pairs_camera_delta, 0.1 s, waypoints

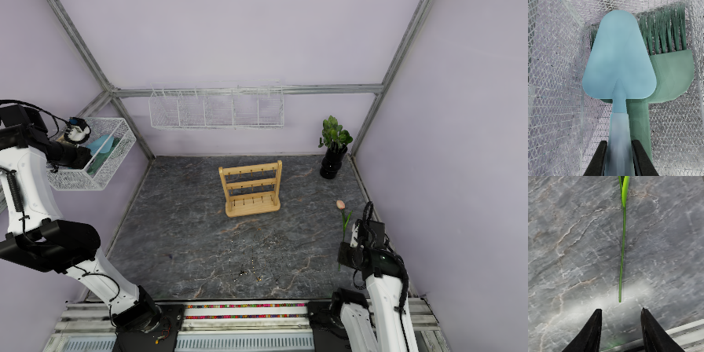R 289 271 662, 12 31 94, 95 25 -20, 40. L -595 -56 647, -23 6 97, 96 20 21, 19. Camera 791, 0 -64 -77

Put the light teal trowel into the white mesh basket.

R: position x=+0 y=+0 z=+0 rotation rx=-0.9 ry=-0.2 rz=+0.0 grip=-1 | L: position x=-2 y=-4 z=+2 rotation rx=+0.9 ry=-0.2 rz=+0.1 grip=-19
